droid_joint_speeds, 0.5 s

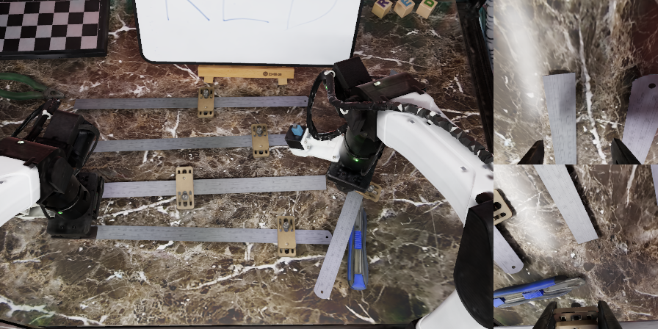R joints 20 101 73 -64 0 -47, 285 -203 86, -5 -2 -100, 91 -40 -4, 32. L joints -13 87 49 -52 1 -103, 226 239 48, -2 -4 -100, 100 -4 -1, 55. Camera 3 -14 839, 38 -2 -93, -1 -100 2

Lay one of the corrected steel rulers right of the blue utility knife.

[-0.39, 0.13, 0.03, 0.10, 0.00, -0.87, 1.00, 0.00, 0.00, 0.00, 0.00, 0.00, 0.00, 0.40]
